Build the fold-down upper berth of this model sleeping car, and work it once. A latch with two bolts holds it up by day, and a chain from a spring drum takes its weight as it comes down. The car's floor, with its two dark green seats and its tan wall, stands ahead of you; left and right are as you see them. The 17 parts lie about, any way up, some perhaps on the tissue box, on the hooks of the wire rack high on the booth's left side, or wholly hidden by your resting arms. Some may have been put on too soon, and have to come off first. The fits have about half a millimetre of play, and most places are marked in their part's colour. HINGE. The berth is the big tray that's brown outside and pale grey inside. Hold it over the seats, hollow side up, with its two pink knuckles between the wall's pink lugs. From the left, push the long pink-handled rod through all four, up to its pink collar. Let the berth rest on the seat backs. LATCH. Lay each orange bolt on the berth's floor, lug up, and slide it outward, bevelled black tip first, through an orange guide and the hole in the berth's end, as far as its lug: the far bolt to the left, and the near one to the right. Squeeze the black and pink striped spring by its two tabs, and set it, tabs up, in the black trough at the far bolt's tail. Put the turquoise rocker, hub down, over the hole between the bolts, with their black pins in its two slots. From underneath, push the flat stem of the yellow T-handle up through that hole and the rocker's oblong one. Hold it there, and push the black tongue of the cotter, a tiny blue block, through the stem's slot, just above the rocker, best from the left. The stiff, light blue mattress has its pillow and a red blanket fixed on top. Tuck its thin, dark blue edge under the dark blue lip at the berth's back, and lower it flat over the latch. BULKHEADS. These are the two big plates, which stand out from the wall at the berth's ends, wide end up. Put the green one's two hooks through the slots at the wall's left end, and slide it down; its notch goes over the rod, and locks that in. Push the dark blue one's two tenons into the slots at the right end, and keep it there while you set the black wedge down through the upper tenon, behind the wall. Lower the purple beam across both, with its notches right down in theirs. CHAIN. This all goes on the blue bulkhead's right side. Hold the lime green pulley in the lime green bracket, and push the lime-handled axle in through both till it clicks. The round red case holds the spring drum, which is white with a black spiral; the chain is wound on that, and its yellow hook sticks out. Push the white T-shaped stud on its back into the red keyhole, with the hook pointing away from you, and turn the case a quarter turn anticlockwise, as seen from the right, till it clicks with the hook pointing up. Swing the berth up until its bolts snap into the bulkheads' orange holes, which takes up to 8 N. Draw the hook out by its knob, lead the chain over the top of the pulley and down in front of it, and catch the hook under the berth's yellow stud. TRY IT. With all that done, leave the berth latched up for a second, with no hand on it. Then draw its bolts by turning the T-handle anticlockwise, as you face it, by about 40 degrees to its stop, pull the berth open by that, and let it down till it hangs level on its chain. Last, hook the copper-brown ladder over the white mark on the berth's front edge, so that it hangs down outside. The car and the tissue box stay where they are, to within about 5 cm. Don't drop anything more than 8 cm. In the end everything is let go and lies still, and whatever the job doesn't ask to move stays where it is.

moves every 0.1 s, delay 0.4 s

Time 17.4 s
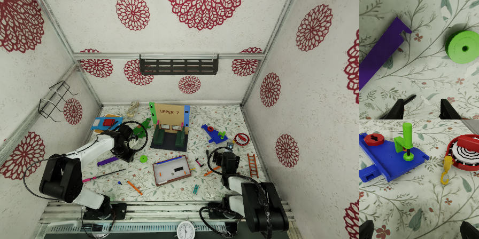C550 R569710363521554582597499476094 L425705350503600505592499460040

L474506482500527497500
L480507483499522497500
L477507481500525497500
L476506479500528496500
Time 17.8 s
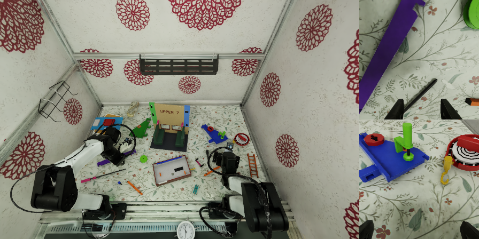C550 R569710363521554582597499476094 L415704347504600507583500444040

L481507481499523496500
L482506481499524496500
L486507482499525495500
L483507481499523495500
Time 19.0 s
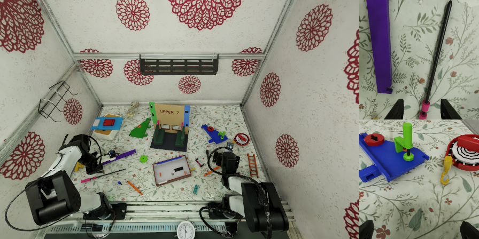C550 R569710363521554582597499476094 L391704337508599507545503411040

L501505492499508494500
L503505494499507494500
L505505496499505494500
L507505497499504494500
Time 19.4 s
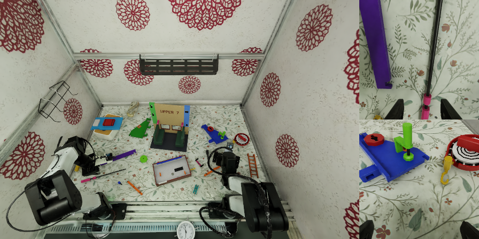C550 R569710363521554582597499476094 L388704335509599507538503408040

L507505498499502494500
L507505498499501494500
L507505498499501494500
L506504498499500495500
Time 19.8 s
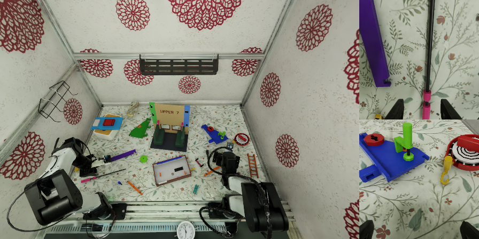C550 R569710363521554582597499476094 L387704334509599507533503406040

L505503498499500497500
L503502498
L502502498
L502502498
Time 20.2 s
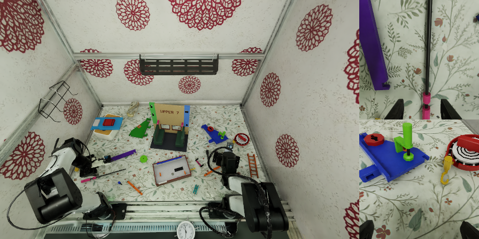C550 R569710363521554582597499476094 L387705334512599506532502405040

L501501498
L501501498
L501501498
hold
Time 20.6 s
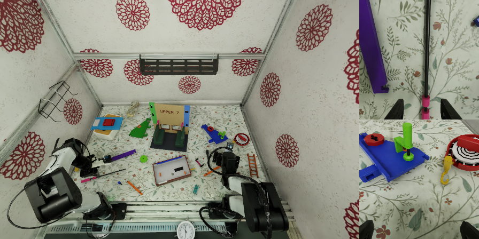C550 R569710363521554582597499476094 L388705333514599506532501405040

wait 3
L501510499
L502518498
L502521499
L499519504
L497515507503500502500
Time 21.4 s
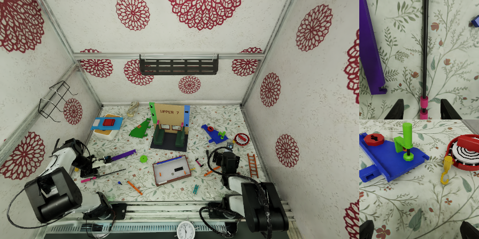C550 R569710363521554582597499476094 L388706333515599505532500405040

L497513508503500502500
L497510508503501502500
L497509508503501502500
L498509507503501502500
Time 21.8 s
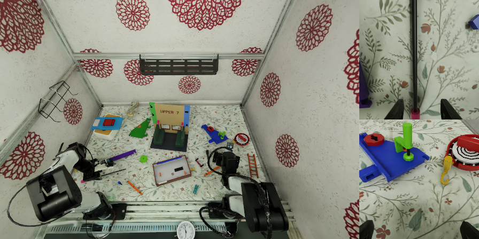C550 R569710363521554582597499476094 L390712330516599503532498405040

L499509506
L499509506
L498506506
L498503506
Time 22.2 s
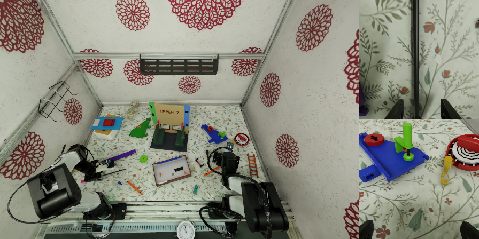C550 R569710363521554582597499476094 L390715331516599504532499405040

L498501506
L499501505
L499501505
L499501504
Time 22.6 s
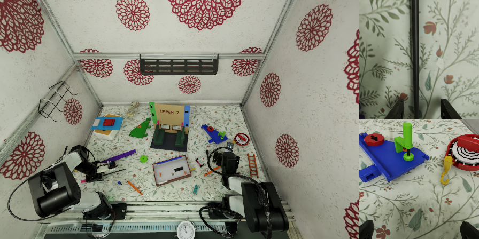C550 R569710363521554582597499476094 L390717331515599504531499405040

L499501503
L499500502
hold
hold
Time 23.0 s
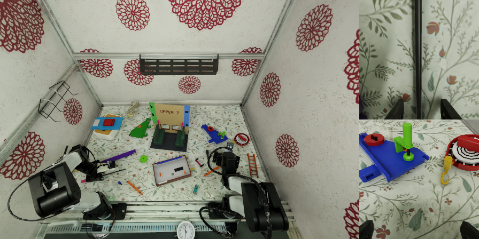C550 R569710363521554582597499476094 L390718332515599505531500405040

hold
hold
L499500500499500500460
L499500500499500500460
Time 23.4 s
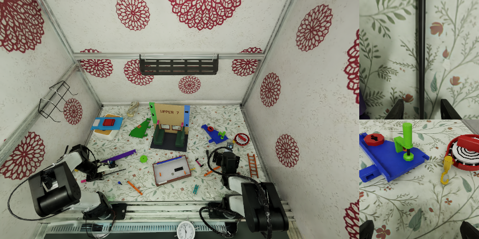C550 R569710363521554582597499476094 L390718332515599506531501405040

L499500500500500500483
hold
hold
hold
hold
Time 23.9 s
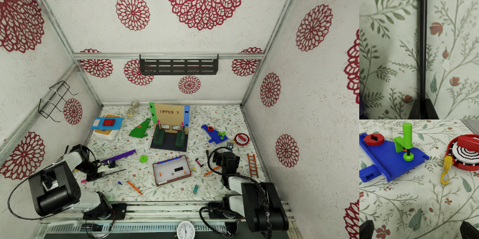C550 R569710363521554582597499476094 L390718332515599505531501405005

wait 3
L500488500
L500477500
L500466501
L500461500
L502473497
L504486493497500499496
L504495493497500498496
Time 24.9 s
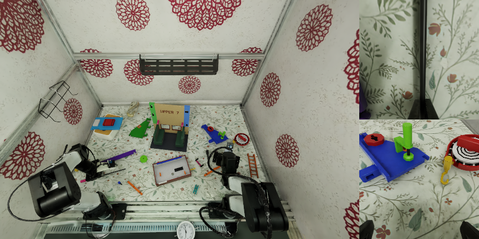C550 R569710363521554582597499476094 L390715333515599506531501405005

L503496496
L501496498
L501497500
L500497501
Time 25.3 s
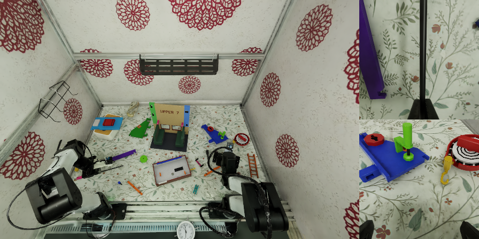C550 R569710363521554582597499476094 L389707333514599506531502405005

L500497502
L500498501
hold
hold
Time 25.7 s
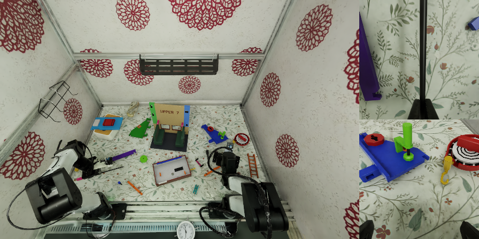C550 R569710363521554582597499476094 L390707332515599505531500405005

hold
hold
hold
L508502503500492500496
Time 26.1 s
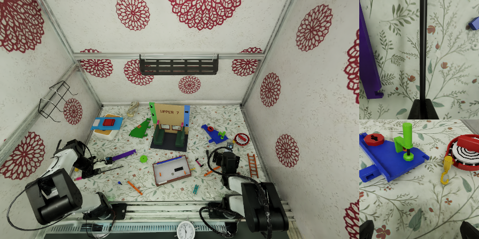C550 R569710363521554582597499476094 L390706332515599505531501405005

L515504505500484500496
L522507507500478500496
L523510506500473499496
L523512506499470499496
L521511508500469499496
L519513509500470500496
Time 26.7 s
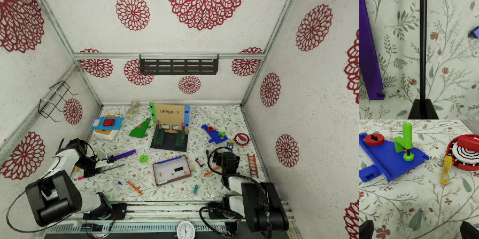C550 R569710363521554582597499476094 L393706333514599507537501407005

L515514508500472500496
L510514507500476501496
L504511506501482502496
L499511505501488502496
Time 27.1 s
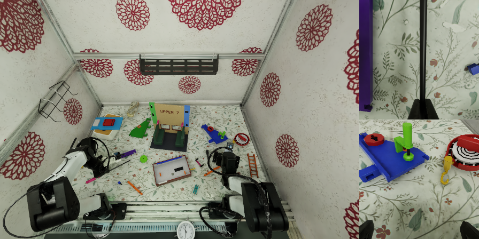C550 R569710363521554582597499476094 L401708335513599509557500418005

L497512503501492502496
L497514502501495502496
L497516501500497502496
L497516501500498502496
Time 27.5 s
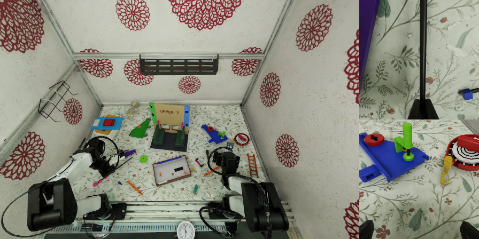C550 R569710363521554582597499476094 L406711336512599510571498430005

L497516502
L497512502
L497509502
L497507501
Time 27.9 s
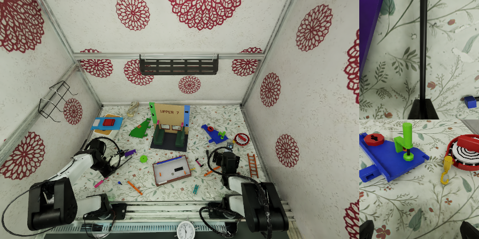C550 R569710363521554582597499476094 L406713336512599511574499433005

L497507500
L498507499
L498506499
L499503500
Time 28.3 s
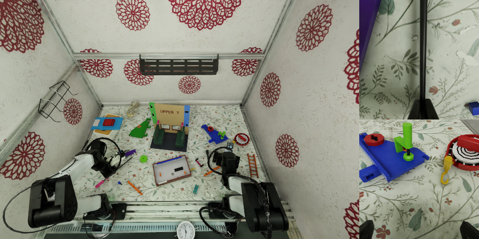C550 R569710363521554582597499476094 L406715337512599512575499433005

hold
hold
hold
hold
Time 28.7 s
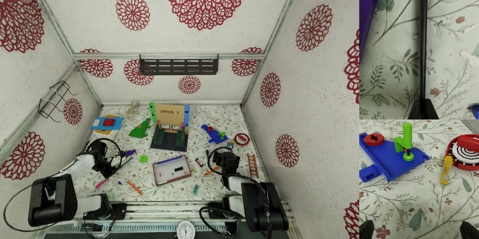C550 R569710363521554582597499476094 L405717337510599512575500434005

hold
L500502499
L500503499
L500504499
L500504500
L500505501
L500506500
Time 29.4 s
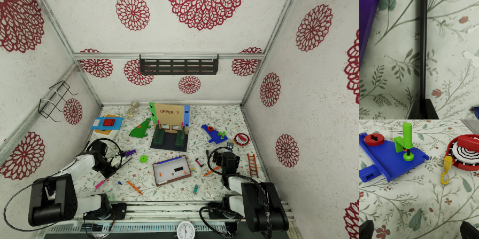C550 R569710363521554582597499476094 L405717337510599512575500434005

L500500500
hold
L500499500
L500498500
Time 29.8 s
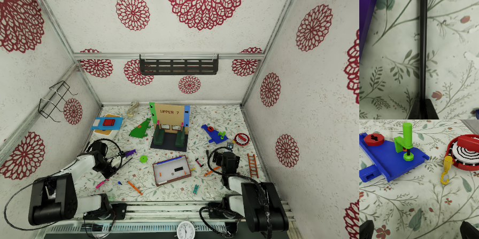C550 R569710363521554582597499476094 L405718337510599512575500434005

L500497500
L500496500
L500495500
L500495501
L500495501501500500536
L500495501501500500536
L500495501501500500523
L500495501
L500496502
L499497502
L498486501503500498500
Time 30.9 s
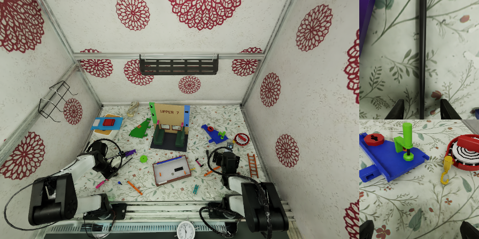C550 R569710363521554582597499476094 L405718337510599512575500434040

L497475500506500496500
L496475498511501491500
L495484494514501487500
L497494489514503484500
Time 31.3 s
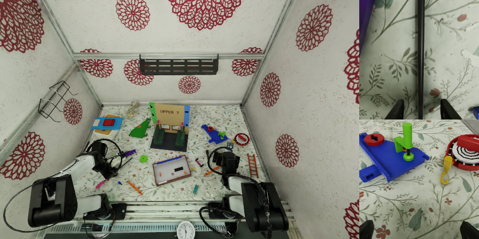C550 R569710363521554582597499476094 L405717336510599512575500434040

L502500486515506482500
L504500488517508481500
L505498491520509481500
L509497495516510486500
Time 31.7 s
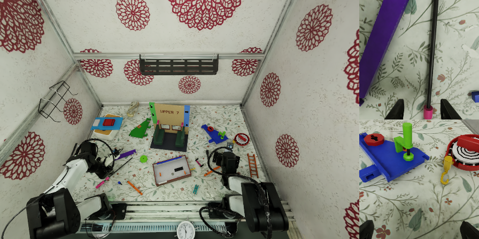C550 R569710363521554582597499476094 L401709336514596525578504438040

L510496497516510487500
L511497497515509487500
L507498495515506486500
L508497494515506486500
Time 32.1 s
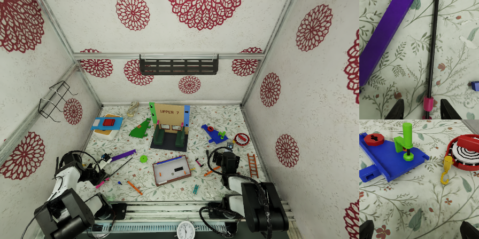C550 R569710363521554582597499476094 L397709332527588538580502440040

L508495495516506487500
L508494495517505487500
L509494498514505490500
L509493501511504493500
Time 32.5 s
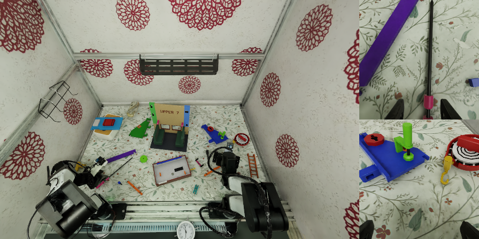C550 R569710363521554582597499476094 L397709331537580547578501437040

L509493503508504495500
L507494502506502495500
L506495502505500495500
L505495502504499496500
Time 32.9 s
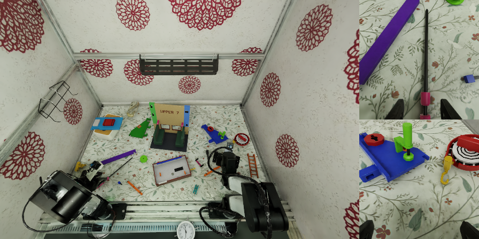C550 R569710363521554582597499476094 L396709328545572553576500436040

L504496502503499497500
L504498500502500497500
L503499500
L502500499
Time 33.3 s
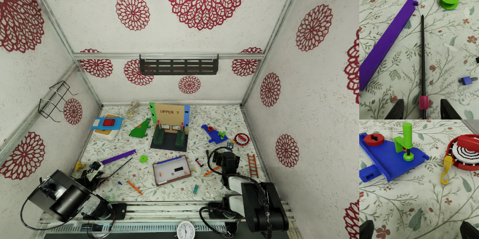C550 R569710363521554582597499476094 L397708329548569555575502433040

L502501499
L501501499
L501502499
L501502499
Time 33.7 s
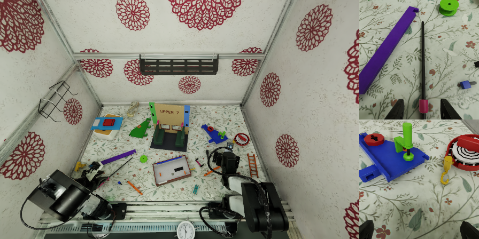C550 R569710363521554582597499476094 L398707329549566557575502434040

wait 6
L504509505
L508516510
L510519512
L506516515
L500512516502497501500
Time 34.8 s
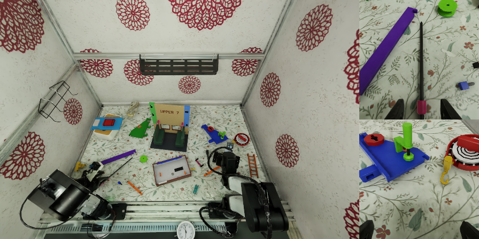C550 R569710363521554582597499476094 L399707329550566557575501434040

L499509516502497501500
L498507514502497501500
L499505513502498501500
L500504512502498501500
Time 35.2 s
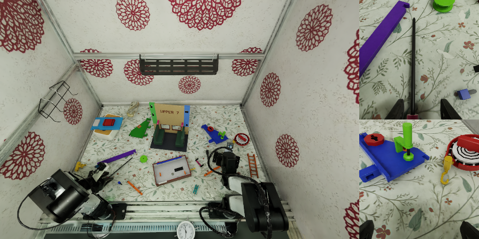C550 R569710363521554582597499476094 L403713330551566554573499432040

L501504511
L501504511503499500500
L499503510503499500500
L498501509503499501500
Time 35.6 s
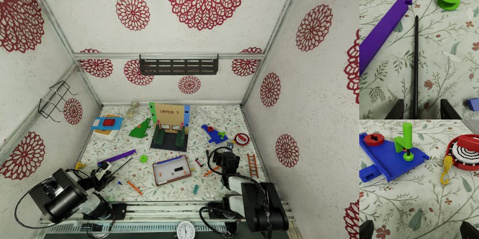C550 R569710363521554582597499476094 L404716333550567555574499433040

L498499508503499501500
L499499506
L498498504
L499499504
